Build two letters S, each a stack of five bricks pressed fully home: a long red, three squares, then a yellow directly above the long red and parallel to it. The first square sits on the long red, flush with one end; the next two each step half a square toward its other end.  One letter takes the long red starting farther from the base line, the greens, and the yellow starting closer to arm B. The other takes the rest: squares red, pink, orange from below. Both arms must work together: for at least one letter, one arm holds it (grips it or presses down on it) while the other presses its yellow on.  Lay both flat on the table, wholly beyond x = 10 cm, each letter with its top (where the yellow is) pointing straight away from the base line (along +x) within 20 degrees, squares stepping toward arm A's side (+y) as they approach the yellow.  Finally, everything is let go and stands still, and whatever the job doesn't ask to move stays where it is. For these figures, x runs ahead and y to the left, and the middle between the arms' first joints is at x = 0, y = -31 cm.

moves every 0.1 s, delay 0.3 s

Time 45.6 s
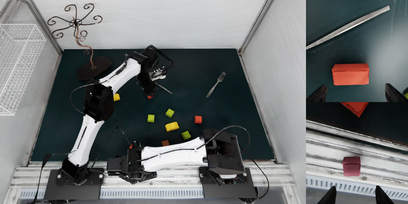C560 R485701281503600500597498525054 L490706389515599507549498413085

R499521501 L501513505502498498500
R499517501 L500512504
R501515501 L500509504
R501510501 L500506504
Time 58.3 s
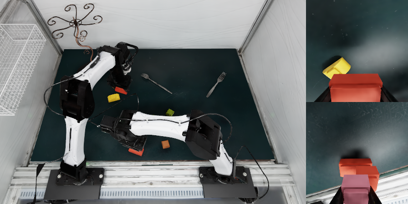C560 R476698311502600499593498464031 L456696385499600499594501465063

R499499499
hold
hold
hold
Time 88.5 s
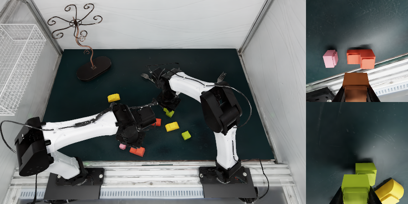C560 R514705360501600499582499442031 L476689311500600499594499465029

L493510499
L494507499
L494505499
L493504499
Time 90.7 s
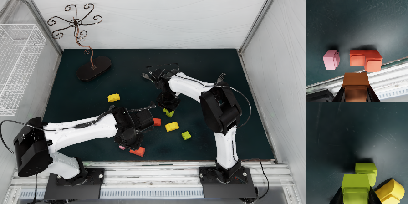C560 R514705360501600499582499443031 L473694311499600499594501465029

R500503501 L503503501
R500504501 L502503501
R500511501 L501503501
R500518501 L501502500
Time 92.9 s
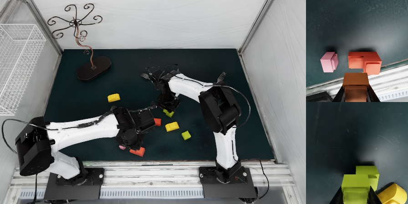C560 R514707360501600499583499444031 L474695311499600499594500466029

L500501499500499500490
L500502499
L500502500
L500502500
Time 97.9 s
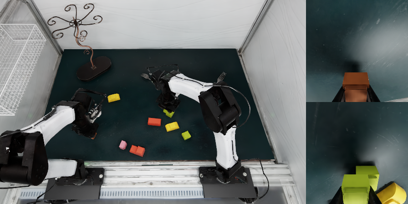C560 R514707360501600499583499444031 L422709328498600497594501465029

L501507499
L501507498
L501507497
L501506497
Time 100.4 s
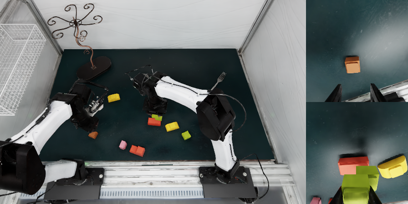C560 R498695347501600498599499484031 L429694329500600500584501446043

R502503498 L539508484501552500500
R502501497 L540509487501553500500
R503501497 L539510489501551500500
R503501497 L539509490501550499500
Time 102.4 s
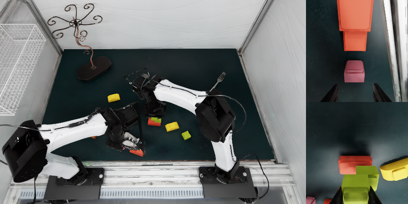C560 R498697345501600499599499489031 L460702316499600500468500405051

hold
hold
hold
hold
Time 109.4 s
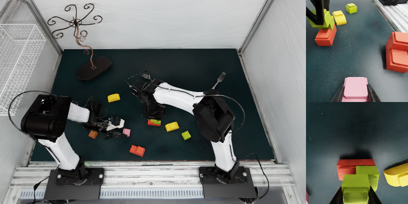C560 R497702345501600500599499486031 L465710331589545491490500401031

hold
hold
hold
hold
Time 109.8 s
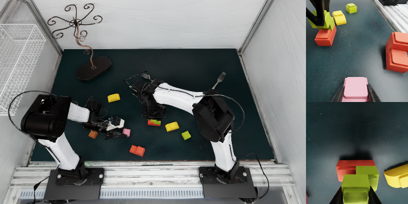C560 R497702345501600500599499486031 L465710331589545490490499401031

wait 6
R500499500500500500515
R501498500500500500515
R501497500500500500514
R501493501
R501482501
R501472501
R502451500
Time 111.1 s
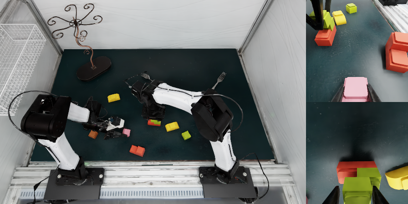C560 R497703345501600499599499486044 L465710331589545490490499401031

R503432500
R517432495501492501513
R534439488500484500513
R554454480499475499524
R563462479500469500518
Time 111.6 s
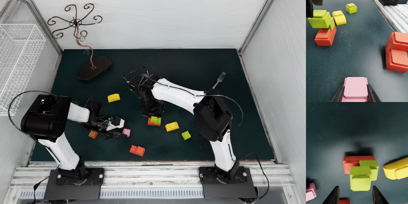C560 R495692347500600500599500487050 L465710331589545490490499401031

R557481480501469501519
R545496484502471503510
R524518492503479504506
R509533499504487505500
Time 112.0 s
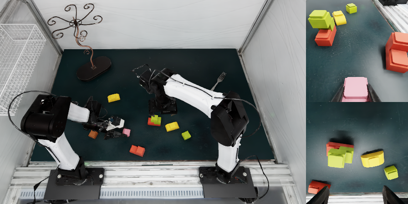C560 R514686340505600496599496514080 L465710331589545490490500401031

R498536506506492506500
R494534509507496507500
R493524512506498507500
R495516513506499506500
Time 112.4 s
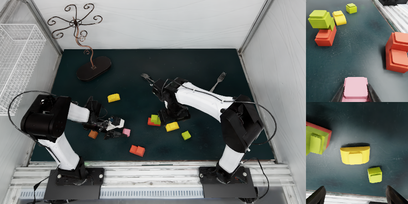C560 R520697336507600493596495526083 L465710331589545490490500401031

R495503512505499506500
R496496509505499505500
R497492506504499504500
R499492503503499503500
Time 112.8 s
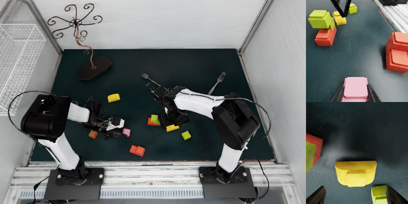C560 R520707338504600496596497528083 L465710331589545490490500401031

R500492502502500502500
R501491501
R500491501
R500491501
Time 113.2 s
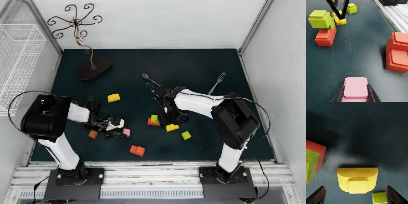C560 R519707339503600498596498528083 L465710331589545490490500401031

R500491500
R500493500
R501496499
hold
hold
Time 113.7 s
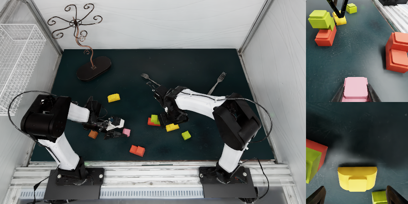C560 R519705340501600500596499528083 L465710331589545490490500401031

hold
hold
hold
R501508500 L500499500500500500515
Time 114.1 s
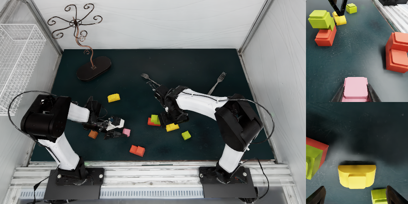C560 R519705339501600499596499528083 L465710331589545490490500401031

R502516500 L501498500500500500515
R501521501 L501498500500500500514
R498523503 L501498499
R495520505 L501492498499500502500
R496519505 L501486498499500504500
R496515504 L500486498500500513500
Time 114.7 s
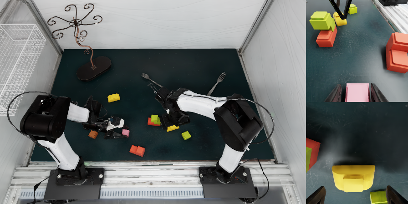C560 R521708338502600499596499528083 L465710332589545491490501401044

R497511503 L499492498499499522500
R498509502 L499499496497499529500
R498509501 L496505496496497532500
R499509501 L493508497496496533500
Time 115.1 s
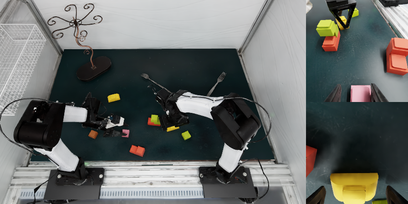C560 R520711339501600500596499528083 L466703333586551493488506401044

R499508501 L490509497497495534500
R499507500 L490508498498495534500
R499504500 L489507499499495535500
L488506500500494535505
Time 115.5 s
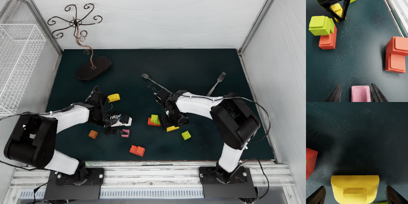C560 R520712339501600499596499528083 L467702332569572493485505401044

L487505501501494535505
L486504501502494535500
L485505502502494535500
L484507501502494534500
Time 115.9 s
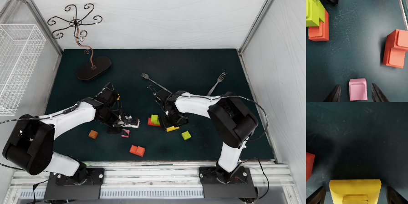C560 R520713339501600499596499528083 L467701331541591495484502401049

L483508501502494534500
L485510500502494527500
L487513499502494521500
L488512499501495514500
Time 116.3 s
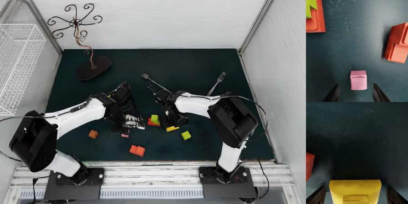C560 R520713339501600499596499528083 L467700332515599499484501401049

L491509501501496510500
L493506502501497507500
L495505502501498506500
L497505502501498505500
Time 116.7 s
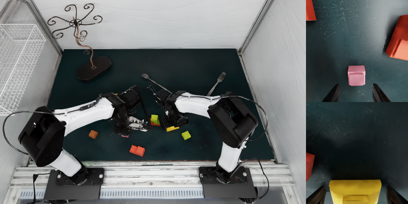C560 R520713339501600499596499528083 L465702331504600499487500401049

L497505502501498504500
L498504502501499503500
L498502502
hold
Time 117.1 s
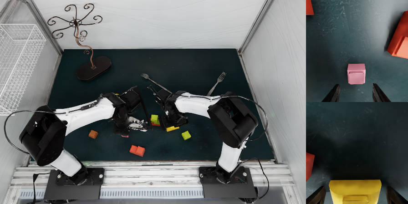C560 R520713339501600499596499528083 L464703331501600500488500401049

hold
hold
hold
R500499500500500500484 L497503500500499500500
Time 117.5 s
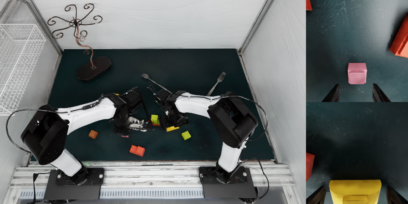C560 R520713339501600499596499528083 L464703332499600500489500401049

R500499500500500500484 L493506500500497500500
R500499500500501500485 L493511500
R500500500500500500493 L494517498
R500499500500500500460 L494519498
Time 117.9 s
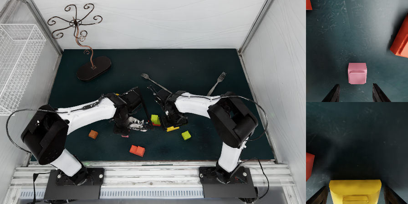C560 R520713339501600499596499528068 L464703332499600501489501401049

R500499500500500500460 L495521499
R500489500500500500460 L496517500
R500479501500500500460 L497514501
R501457500 L497509501
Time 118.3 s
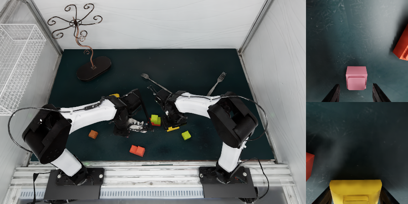C560 R520713339501600499596499528063 L463708331499600500489500401049

R499437502 L496506500
R512432495503497503490 L495505499
R527438485502493503490 L494505498
R545458472500490500490 L494504497
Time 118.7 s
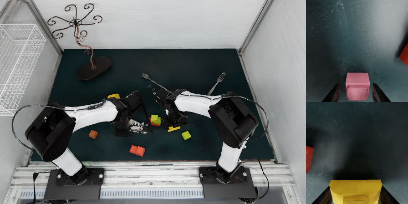C560 R520704339502600498596498528063 L464710332500600501490501401049

R554475465498487498490 L494505497
R545501469498487498490 L495503497
R533517478499489499490 L498502499
R516529491500492500490
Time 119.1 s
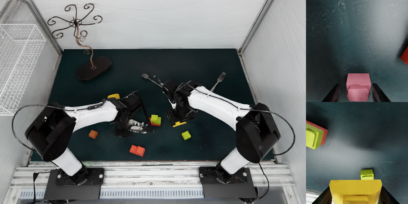C560 R530691334500600500594500533063 L463711332499600501490501400049

R505532501502494502490
R498525510505496504490
R496520512505498504490
R496511511505498503490
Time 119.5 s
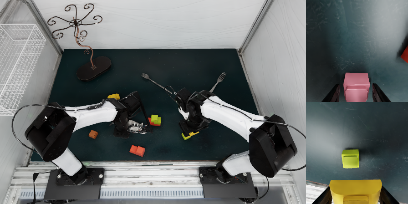C560 R540699325504600495592498540063 L462711332499600501491501400049

R495505510504499503490
R496501508504499503490
R498500506503499502490
R499500504
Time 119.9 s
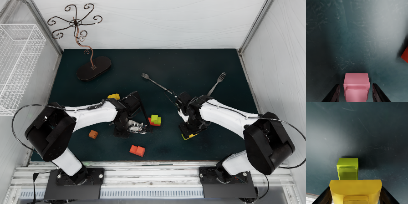C560 R539704327503600497591499541063 L462711332499600501491501400049

R499500503
R499500503
R499499502
hold
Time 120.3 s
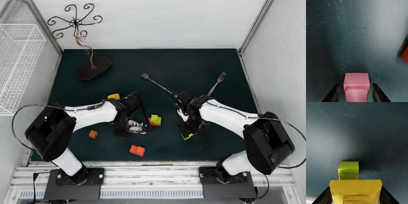C560 R539704328502600498591499542063 L462711332499600501491501400049

hold
hold
R502501501500501500490 L500499499500500500487
R504503502500502500490 L500498499500501500487
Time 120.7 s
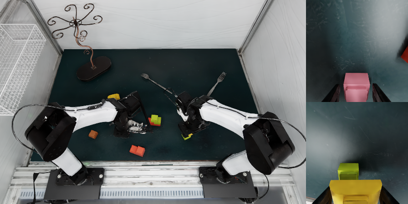C560 R539704328501600499591499542063 L462711332499600501491501400049

R504504501 L500499499500501500486
R502505501 L500500499500501500493
R500503500 L500499499500501500466
R499502501 L500498499500501500468
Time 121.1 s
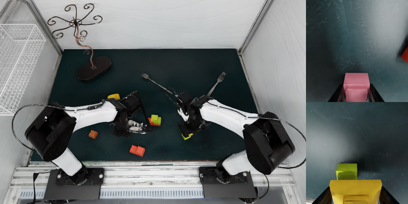C560 R540705329501600499591499541063 L462711331499600501491501400033

L501486499500501500470
L501473499500501500470
L505462494500490500470
L511453490501480498490
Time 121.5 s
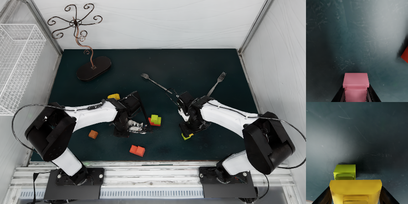C560 R540705329501600499591499541063 L462711331499600500491500400030

L516461481501463499490
L518472471500450499490
L518481467499440500490
L519482468500435500490
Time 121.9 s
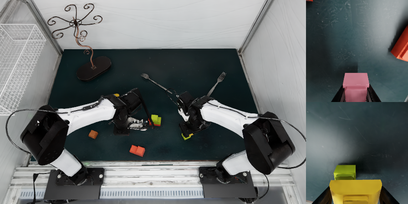C560 R540705329501600499591499541063 L465701328499600501511501401030

L520482471501434499490
L521480474502434498490
L519482479502441498490
L517485482502448497490
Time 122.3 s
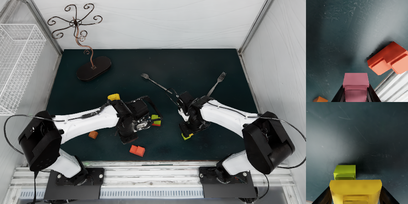C560 R540706329501600499591499541063 L470699319496600498557501418030

L512493488502463498490
L509500491502476498490
L507500496502486498490
L505499498502493498490
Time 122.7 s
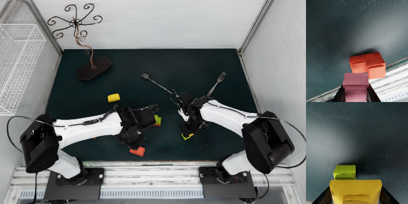C560 R540706329501600499591499541063 L475697312497600497589502455030

L503498500502497498490
L502498500
L502497499
L502497500
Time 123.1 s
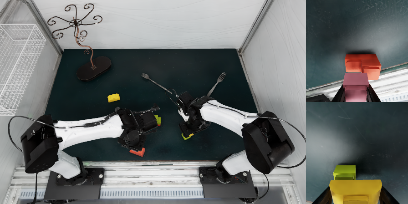C560 R540706329501600499591499541063 L476698311498600498594501466030

L502496500
L501496501
L501497501
L500498501
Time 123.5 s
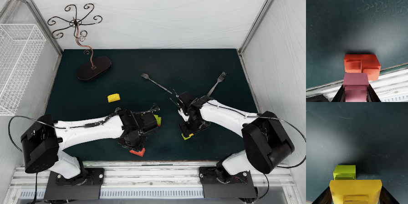C560 R540706329501600499591499541063 L476698310498600498594501466030

hold
hold
hold
R500501500 L503502499
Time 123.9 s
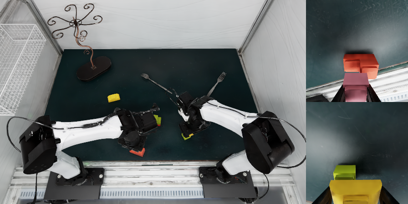C560 R540706329501600499591499541063 L476697310499600499594501466030

R500502501 L507504498
R500503501 L506505498
R500503500 L504507500
R500503500 L502507501
R500504499 L501507500
R501504499 L499507500499499502490
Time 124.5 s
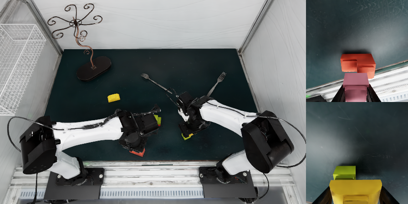C560 R540706329501600499591499541063 L478697310501600500594499465030

R501505498 L499507500499499503490
R502505497 L498507499498499503490
R502506497 L498507499498499503490
R502506497 L499505499
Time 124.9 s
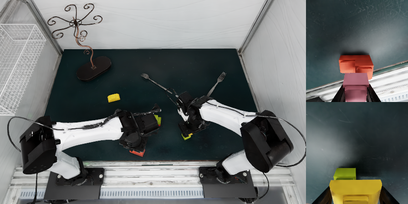C560 R539706330501600500591499541063 L478697310501600500594499466030

R502506497 L499502500
R502509497
R502512497
R503512496
